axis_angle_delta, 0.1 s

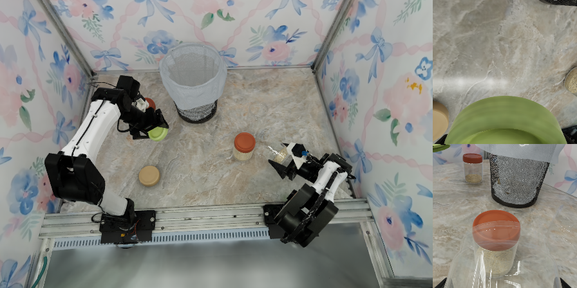R 179 -252 160, 67 71 -21, 74 -67 10, 78. L 287 182 174, 9 -42 -90, 22 -88 43, 81. Camera -181 -6 938, 47 -3 -88, -5 -100 1

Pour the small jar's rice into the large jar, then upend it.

right position: -0.4 0.5 0.8; rotation: 0.94 0.28 -0.22 6.9; gripper: 6.7
left position: -0.1 0.7 -0.8; rotation: 0.77 0.38 0.51 3.0; gripper: 4.0
